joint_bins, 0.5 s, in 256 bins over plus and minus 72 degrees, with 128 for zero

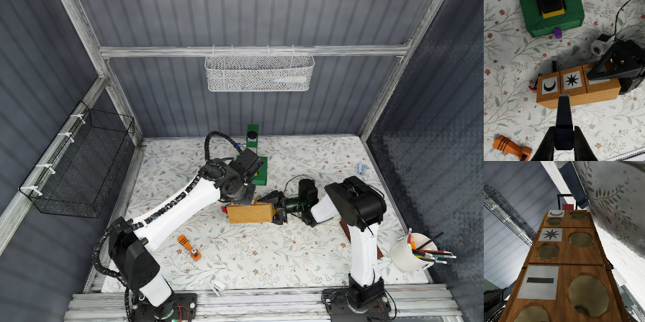R joints 20 123 42 64 -74 109, 297 -24 75, -8 99 -8, -57 -11 -81, 70. L joints -46 95 93 -67 -10 -24, 280 55 210, 36 -13 -92, -34 -94 0, 17. Camera -122 54 880, 63 -1 -77, -2 -100 -1

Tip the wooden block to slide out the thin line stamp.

130 128 123 133 130 128 80 128 128 128 128 128 128 0
